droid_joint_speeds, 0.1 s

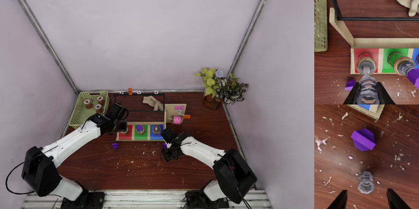R joints 39 83 47 -42 2 15, 214 -144 52, 16 7 -98, 39 -92 -1, 60. L joints -32 89 72 -46 -16 -29, 338 141 168, 51 -2 -86, 0 -100 2, 26. Camera -112 -68 900, 63 0 -77, -1 -100 -1

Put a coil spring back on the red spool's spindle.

[0.00, 0.00, 0.00, 0.00, 0.00, 0.00, 0.35, -0.03, 0.03, -0.01, 0.02, -0.04, -0.01, 1.00]
